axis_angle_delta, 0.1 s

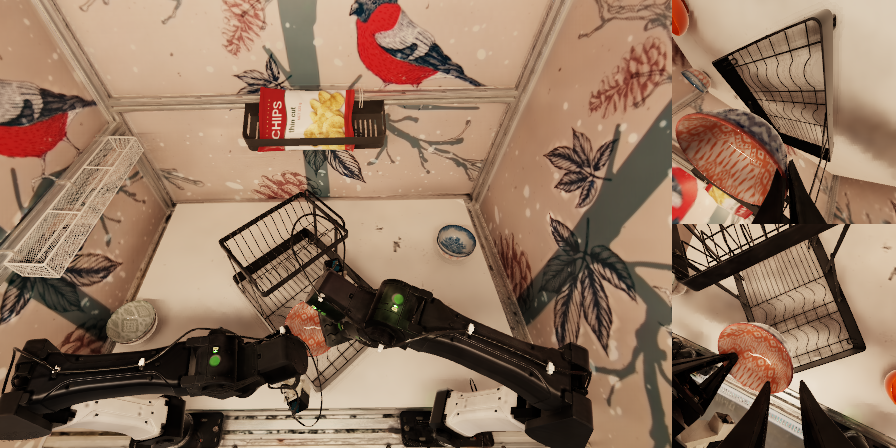R 161 -62 254, 39 30 -87, 37 -92 -15, 29. L 142 39 195, 59 -25 -76, -26 84 -48, 5. Camera -107 -75 882, 64 1 -77, 0 -100 -2

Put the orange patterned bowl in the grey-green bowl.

right position: -0.8 -3.8 0.6; rotation: -0.80 0.44 -0.40 5.6; gripper: 3.3
left position: -1.2 2.1 0.9; rotation: -0.89 -0.02 0.46 1.7; gripper: 0.0
